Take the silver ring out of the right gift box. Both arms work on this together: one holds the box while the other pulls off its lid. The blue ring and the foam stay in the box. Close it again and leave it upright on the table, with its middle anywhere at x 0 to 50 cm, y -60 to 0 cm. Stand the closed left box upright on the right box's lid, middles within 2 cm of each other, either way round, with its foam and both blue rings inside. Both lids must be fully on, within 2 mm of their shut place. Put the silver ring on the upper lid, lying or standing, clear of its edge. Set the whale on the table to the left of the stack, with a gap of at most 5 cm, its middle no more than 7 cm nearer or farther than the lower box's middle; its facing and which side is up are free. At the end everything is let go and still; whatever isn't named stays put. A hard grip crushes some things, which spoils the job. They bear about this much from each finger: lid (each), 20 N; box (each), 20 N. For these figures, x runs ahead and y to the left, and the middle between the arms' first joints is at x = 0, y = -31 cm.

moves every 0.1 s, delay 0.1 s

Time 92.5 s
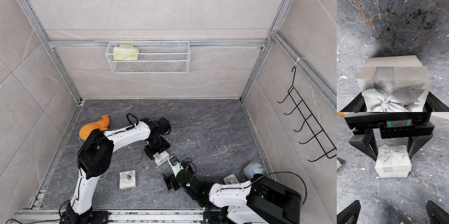C549 R503702328450553569581500559094 L488711352513599497582491557073

L509501500503500507500
L508500500503500507500
L506500499502499507500
L503500499502499506500
L502501500502499506500
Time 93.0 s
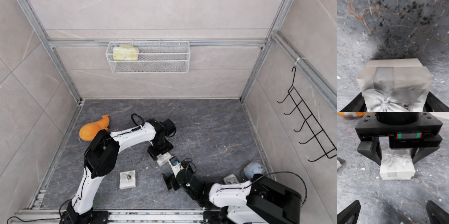C549 R503702328450553569581500559094 L490712352506600499583496556073

L501502499502499506500
L501504499502499507500
L501504499502500506500
L502504499502500504500
L501501499502500503500
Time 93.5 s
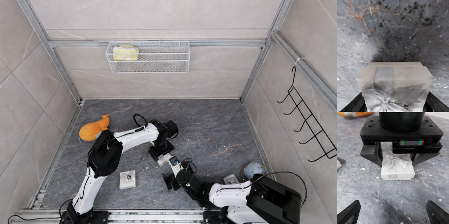C549 R503702328450553569581500559094 L490714352502600500583499556073

L501501499
L502501499
hold
hold
hold
hold
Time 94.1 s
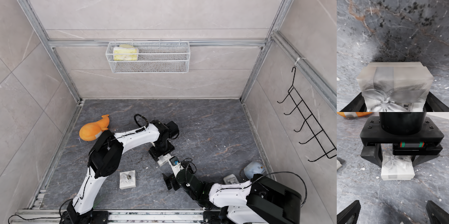C549 R503702328450553569581500559094 L491714352500600501583500556073

hold
hold
hold
hold
L501500500499500499522
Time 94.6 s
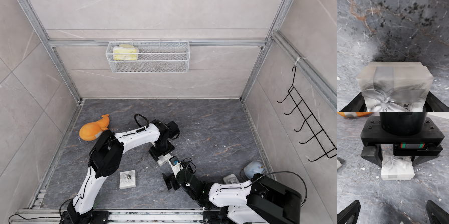C549 R503702328450553569581500559094 L491714352499600501582500557073

L501499500499500499522
L501497500500500499513
L501494502
L501483502
L501473502
L493458497501502498500
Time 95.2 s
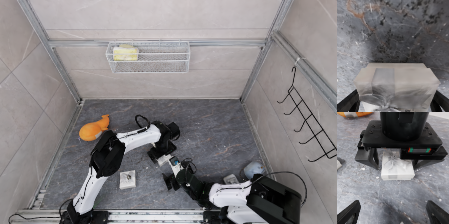C549 R503702328450553569581500559094 L491714351498600500583501556094

L483448490500505499500
L471451480500508499500
L463454475501511498500
L459465473501512499500
L459476474501514499500
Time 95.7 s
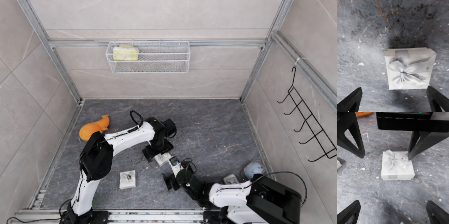C549 R503702328450553569581500559094 L485703346499600500586501551094

L459484476501514499500
L461488478502514498500
L462488481504514497500
L463488482504514496500
L464489483505514496500
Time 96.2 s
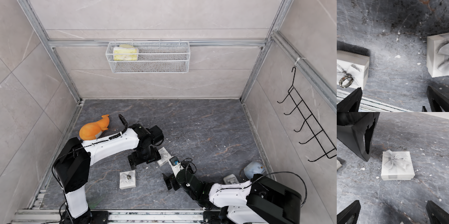C549 R503702328450553569581500559094 L468700333497600498594504535094

L466492484505513496500
L469495487505512497500
L473497490504511497500
L477497493504509498500
L483497497504507498500
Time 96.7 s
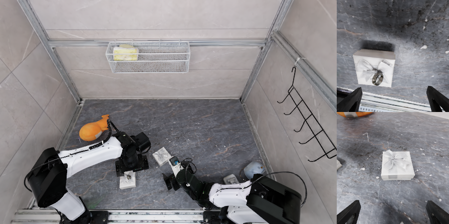C549 R503702328450553569581500559094 L458700326498600499597502523094

L486498498504506498500
L487499499504505498500
L487499499504504498500
L487498499504503498500
L488498500505503498500
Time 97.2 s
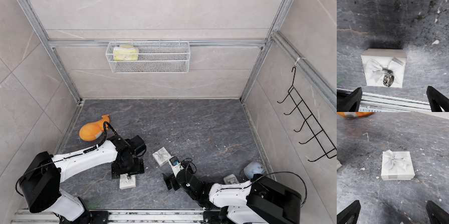C549 R503702328450553569581500559094 L454701323498600499599502517094

L488499500505503498500
L489499500504503498500
L491497502504502498500
L493496504504501498500
L495495504504501498500
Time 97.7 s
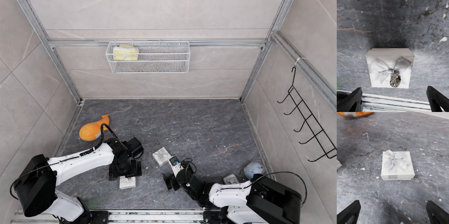C549 R503702328450553569581500559094 L452703322499600499599501514094

L495495503504501498500
L494496503504501499500
L494496503504501499500
L495496503503500499500
L497498502
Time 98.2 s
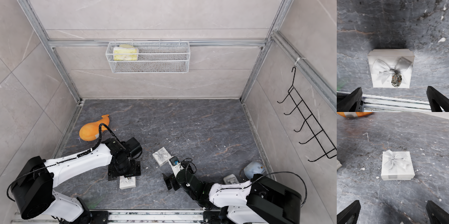C549 R503702328450553569581500559094 L451702322500600502599500514094

hold
hold
hold
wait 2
L500509500
L499519499
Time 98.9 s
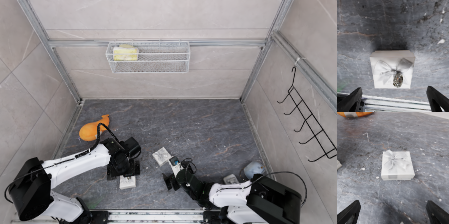C549 R503702328450553569581500559094 L450702323500600503599499514094

L498527499500501500500
L500530500
L502526503
L503522504
L504513505501500499495
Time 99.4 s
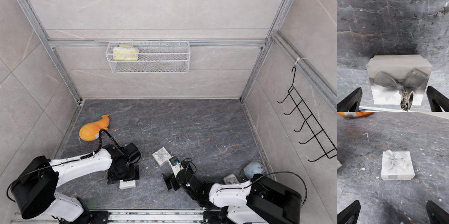C549 R503702328450553569581500559094 L449711321500600503599500513094

L504508504501500499495
L503505503500500500495
L501504501499500501495
L499504499499500501495
L499504499499500501495
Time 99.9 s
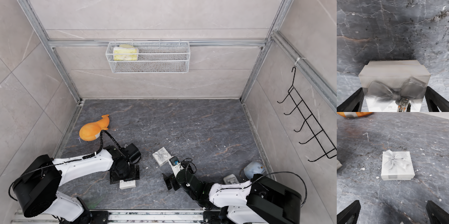C549 R503702328450553569581500559094 L450713322501600504599498513086

L500503499499500501495
L500502499499500501495
L500501500499500501495
L500500500500500500495
L500499500500500500495
